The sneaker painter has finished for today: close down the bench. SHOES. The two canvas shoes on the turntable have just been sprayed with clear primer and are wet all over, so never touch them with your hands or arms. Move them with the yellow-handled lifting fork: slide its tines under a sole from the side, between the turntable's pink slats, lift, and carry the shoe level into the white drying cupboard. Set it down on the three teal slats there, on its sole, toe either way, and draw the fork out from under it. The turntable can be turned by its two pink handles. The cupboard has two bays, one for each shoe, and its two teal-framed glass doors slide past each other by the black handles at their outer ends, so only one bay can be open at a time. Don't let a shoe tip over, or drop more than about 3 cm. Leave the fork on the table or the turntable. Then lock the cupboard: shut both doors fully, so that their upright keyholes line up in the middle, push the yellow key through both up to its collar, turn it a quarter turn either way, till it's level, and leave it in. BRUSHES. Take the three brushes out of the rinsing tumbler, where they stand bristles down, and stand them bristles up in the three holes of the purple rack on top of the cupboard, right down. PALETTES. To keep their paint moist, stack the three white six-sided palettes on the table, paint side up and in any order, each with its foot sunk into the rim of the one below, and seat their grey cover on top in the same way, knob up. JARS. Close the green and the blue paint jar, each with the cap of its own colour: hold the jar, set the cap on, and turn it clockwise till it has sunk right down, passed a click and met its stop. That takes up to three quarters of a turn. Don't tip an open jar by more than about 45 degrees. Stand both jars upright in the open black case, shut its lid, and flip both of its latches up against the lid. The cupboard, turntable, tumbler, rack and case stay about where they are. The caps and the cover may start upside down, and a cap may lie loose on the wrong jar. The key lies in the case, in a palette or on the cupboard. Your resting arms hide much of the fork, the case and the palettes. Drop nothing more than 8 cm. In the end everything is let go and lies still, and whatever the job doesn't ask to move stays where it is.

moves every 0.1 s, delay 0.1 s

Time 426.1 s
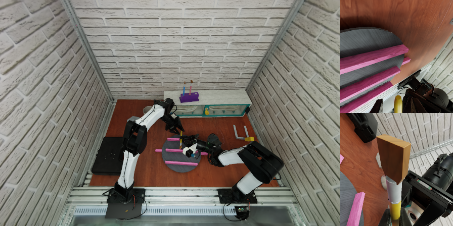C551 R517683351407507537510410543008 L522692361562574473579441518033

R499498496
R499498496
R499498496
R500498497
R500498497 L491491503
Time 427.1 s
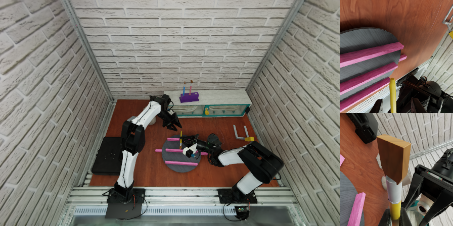C551 R517683350407507536510410543008 L517685363563574475578439517034

R515480532488513510493 L457493485515501514500
R517475539486515512493 L453494488520501516500
R513482529488512509493 L463500496515501513500
R513483530487513509493 L463504500517500514500
R515485532485514510493 L460508500518500515500
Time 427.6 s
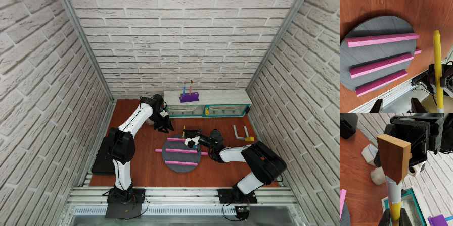C551 R521677360411502546524417550008 L504680356554583486584447506034

R513487528488512508493 L466509499513500514500
R516484531487513509493 L463501500516500514500
R517483533485514510493 L460500502519500515500
R514486528488512508493 L465505500515500513500
R515483531488514510493 L462501500517500514500
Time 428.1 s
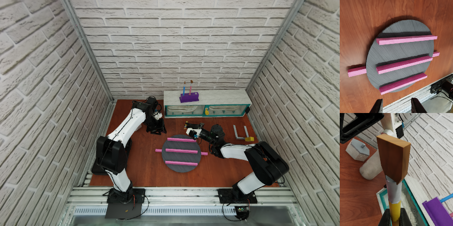C551 R526672370418501557539428557008 L491681352542591500591458497034

R517485532486515510493 L459501502519500515500
R515487528488513508493 L466504502514499513500
R517484531487514509493 L462501502516499514500
R518484533486515510493 L459500502518499515500
R515486527489512509493 L465503502514499513500
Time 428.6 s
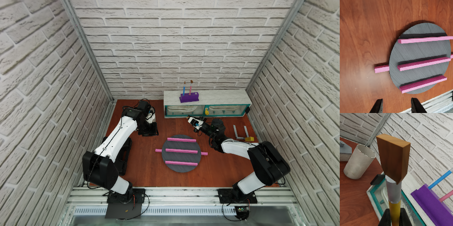C551 R531667380426502568554441560008 L479680349532593517595470489034

R518485530488514510493 L462499501516499514500
R519487532485515510493 L460498502519500515500
R516489527488512508493 L466502502514499513500
R517488530487514509493 L464498502516499514500
R519493533484515510493 L462497504518499515500
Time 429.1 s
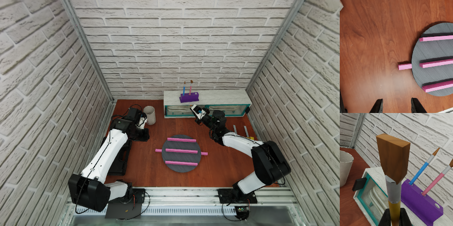C551 R536659389436502577568455558008 L467678345521592534597484484034

R521490539481517511493 L460500501516499515500
R524489543481518512493 L463497502516499514500
R524494542479519512493 L475497508511499510500
R524498541478519512493 L484501510507499508500
R522501538478518512493 L490502512504499506500
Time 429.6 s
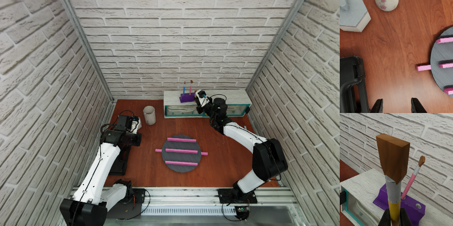C551 R542649403450507586583474550008 L456677342512587548598497482034

R521503534480516510493 L492503511503498505500
R519506528482514508493 L492503510502497504500
R515512519486511505493 L492503509502497504500
R513512515488509504493 L494503508501497503500
R511511514489508504493 L496503505
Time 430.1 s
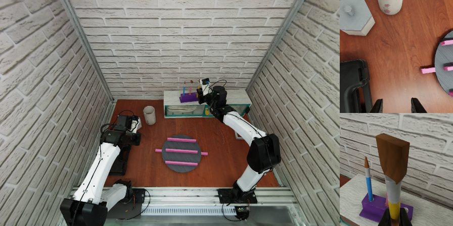C551 R547646412461517591591492540008 L455677344509586550598501482034

R510505516491508504493 L498501503
R510503515493508503493
R510503513494507503493
R510505513494507502493
R510505513494507502493
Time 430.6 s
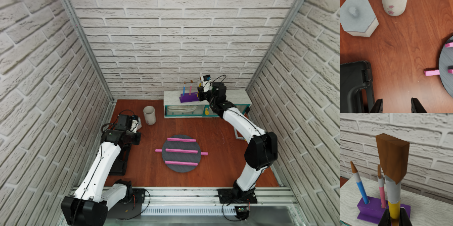C551 R549645416465522591593499536008 L454678345506586551598503483034

R509504513495507502493
R507504510496506502493
R507506508497505501493
R506506507497504500493
R505506507498503500493
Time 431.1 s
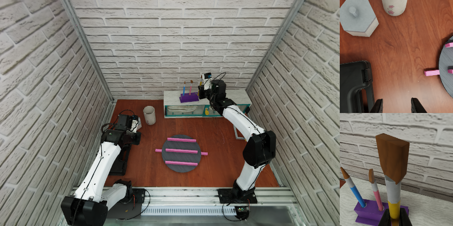C551 R550645418468525591595503532008 L454678345506586551598503483034

R505505507499503500493
R505504506499503500493
R505503505
R503501503
R501499501
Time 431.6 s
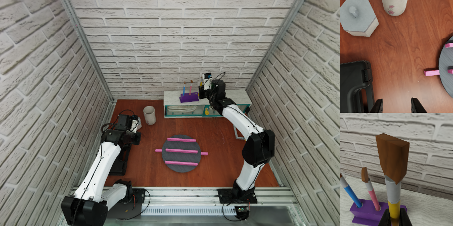C551 R551646419470527592595504530008 L454678345506586551599503483034

hold
hold
hold
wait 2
R497501507
R495501514
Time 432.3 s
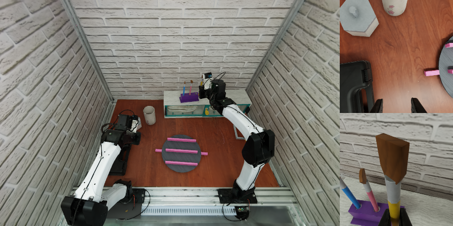C551 R551646419471526592596503529008 L454678345506586551599503483034

R494501519
R494504520
R494504518
R494503516500500500493
R497503509
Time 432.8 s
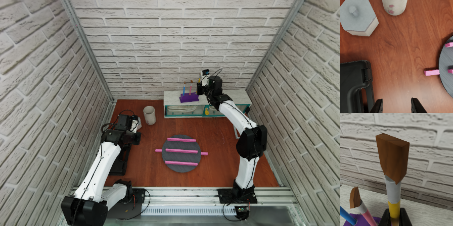C551 R549646427471525592596504529008 L454678345506586551599503483034

R499502504
hold
hold
hold
hold
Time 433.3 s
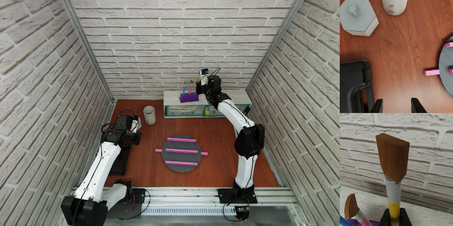C551 R548646429471525592596504529008 L454678345506586551599503483034

R499504500
R499508500
R500511500
R500514500
R499516500
R499514500
R499512500
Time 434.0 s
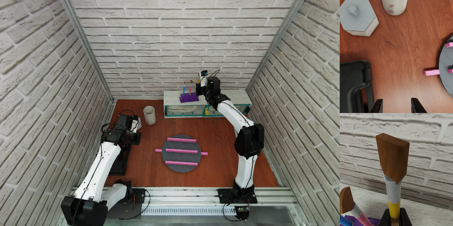C551 R548650429471527592596503529008 L454678345506586551599503483034

R500511500
R500509500
R499507500
R499508499
R499509499
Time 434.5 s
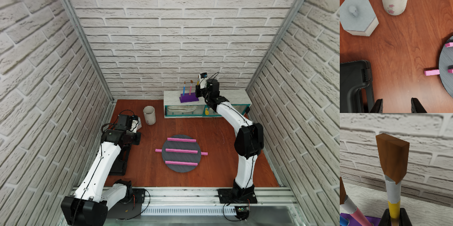C551 R548653429471527592596503529008 L454678345506586551599503483034

R499507499
R499503499
hold
R499502499
R499502499
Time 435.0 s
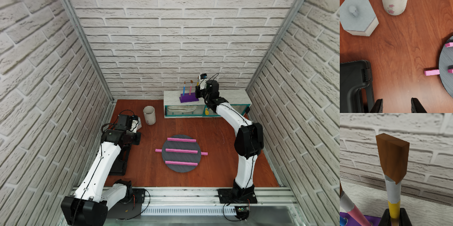C551 R548655429471526592596503529008 L454678345506586551599503483034

R499502499
R499501499
hold
R499497499
R499497499
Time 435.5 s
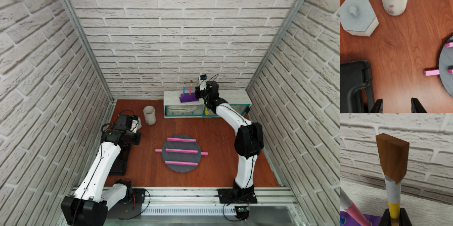C551 R548656429472526592596503529008 L454678345506586551599503483034

R499497499
R500497499
R500497499
R500503499
R499510499
R500514499
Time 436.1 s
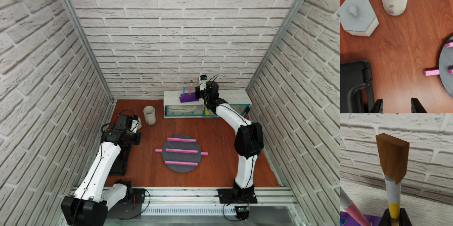C551 R548657429472526592596503529008 L454678345506586551599503483034

R500512500
R500506500
R500502500
R500500500500500500519
R500500500500500500519
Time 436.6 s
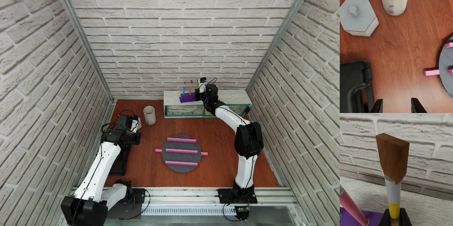C551 R549661429472525592596503529010 L454678345506586551599503483034

R500501500500500500515
hold
R504499489
R507497477
R510492464
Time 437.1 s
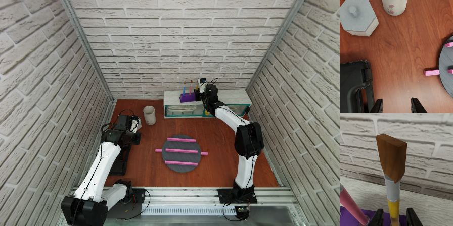C551 R549663428472527592596503528026 L454678345506586551599503483034

R512477459
R509471472505500502500
R508471472505500502500
R508480471503500501500
R509490467
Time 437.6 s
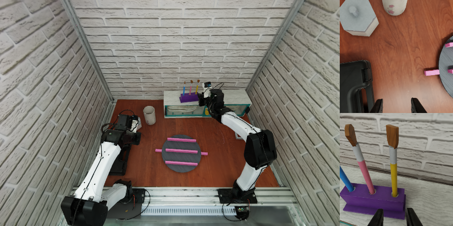C551 R553659414472526592596504528026 L454678345506586551599503483034

R507490477
R506489481
R506493482
R505496481
R505495483
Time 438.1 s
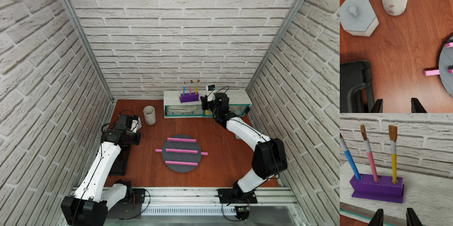C551 R556656405472525593596504528026 L454678345506586551599503483034

R504495485
R504498487
R503499488
R504500488
R504500488
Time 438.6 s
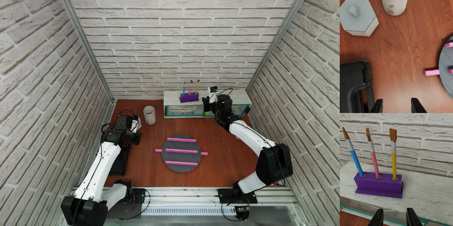C551 R557654401472524593596504528026 L454678345506586551599503483034

R503500489
R502501492
R501502495
R501503496
R501503496
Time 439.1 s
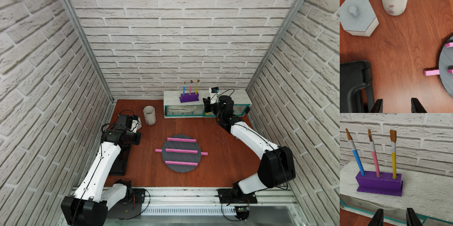C551 R558653399472523593596504528026 L454678345506586551599503483034

R501503496
R501502497
R501501498
hold
hold
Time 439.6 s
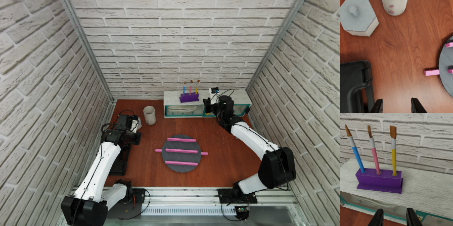C551 R558654398472525593596504528026 L454678345506586551599503483034

hold
hold
hold
hold
hold
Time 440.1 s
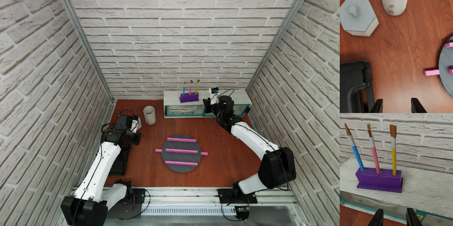C551 R558654398472526592596504528026 L454678345506586551599503483034

hold
hold
hold
hold
hold
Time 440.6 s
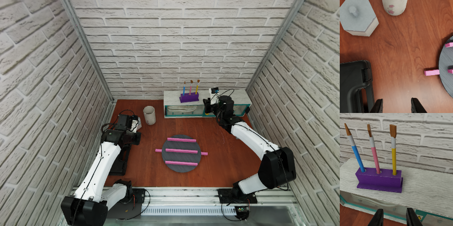C551 R558654398472526592596504528026 L454678345506586551599503483034

hold
hold
hold
hold
hold
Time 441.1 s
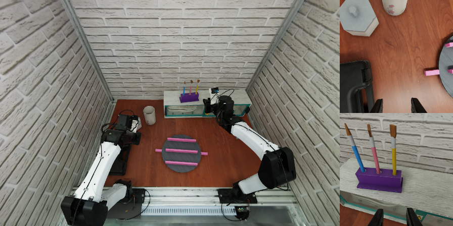C551 R558654398472526592596504528026 L454678345506586551599503483034

done
